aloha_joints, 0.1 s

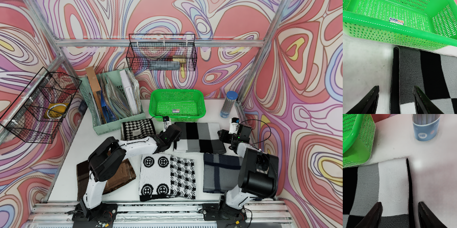R joints -20 92 41 7 -25 1, 395 -368 72, 76 18 -63, -3 -95 -31, 48. L joints -51 121 81 -3 -27 -45, 404 -64 78, 76 -20 -62, -2 -96 29, 49. Camera -116 -60 888, 63 0 -78, 0 -100 -1
[-0.885, 2.110, 1.405, -0.053, -0.477, -0.787, 0.53, -0.346, 1.613, 0.723, 0.125, -0.434, 0.025, 0.51]

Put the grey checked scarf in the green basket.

[-0.893, 2.143, 1.454, -0.086, -0.478, -0.815, 0.52, -0.358, 1.616, 0.754, 0.089, -0.458, 0.008, 0.51]
